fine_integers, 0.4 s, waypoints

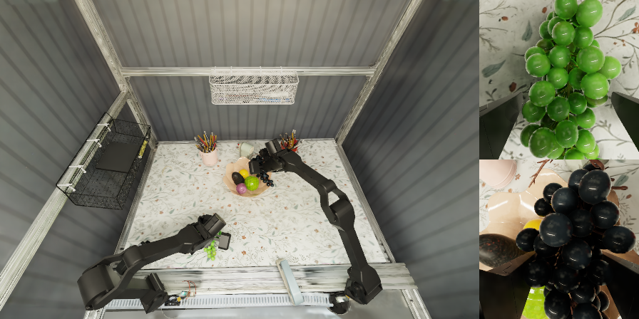R 515 -47 96, 39 45 -80, 31 -88 -35, 52. L 216 183 31, 40 -8 -91, -25 -97 -2, 85. Camera -69 56 898, 63 -1 -78, -3 -100 -1
51490,-4678,9619,-26177,-3141,-6472,5227,21591,18313,3124,30171,-3914,6468,8549

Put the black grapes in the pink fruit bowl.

51649,-4585,8952,-26175,-3125,-6470,8500,21903,18241,2293,30191,-3925,6363,3064
